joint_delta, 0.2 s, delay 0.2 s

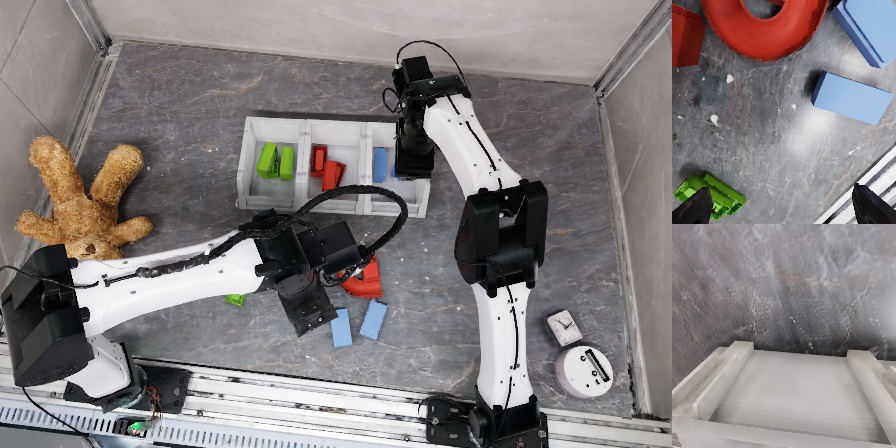R joints 20 137 121 -67 3 106, 469 -146 63, 14 0 -99, -99 -5 -14, 63. L joints -59 98 74 -61 -2 -1, 169 21 103, 6 -6 -100, -86 -52 -2, 87. Camera -28 -41 878, 39 3 -92, 11 -99 2

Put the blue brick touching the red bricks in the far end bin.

R498489502506489489515 L416619567506518601501
